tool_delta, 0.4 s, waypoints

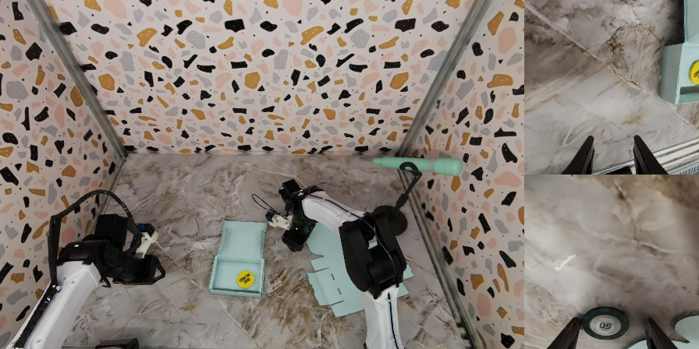R 108 846 427, -2 100 0, 52 1 85, 59. L -293 742 279, 29 94 20, 96 -28 -8, 34. Camera 859, -1 76 65, 100 1 0

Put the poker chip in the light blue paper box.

R500498489500500536499 L500500500500500500501
